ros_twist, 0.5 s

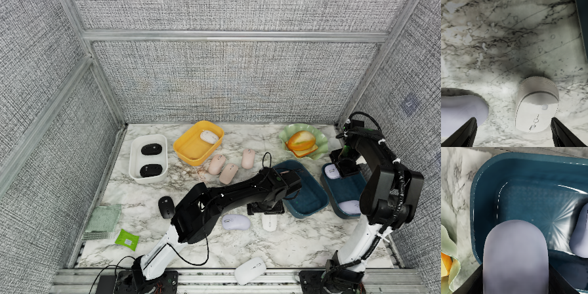R 383 -419 106, 13 -14 -98, -97 -22 -10, 58. L 231 -95 65, 13 -1 -99, 4 -100 2, 79. Camera -130 69 881, 63 -1 -77, 0 -100 1

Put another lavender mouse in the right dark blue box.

right_twist: {linear: {x: 0.007, y: -0.026, z: -0.015}, angular: {x: 0.00, y: -0.02, z: -0.10}}
right_gripper: {position: 0.039}
left_twist: {linear: {x: -0.014, y: -0.033, z: -0.005}, angular: {x: 0.02, y: -0.02, z: -0.12}}
left_gripper: {position: 0.079}
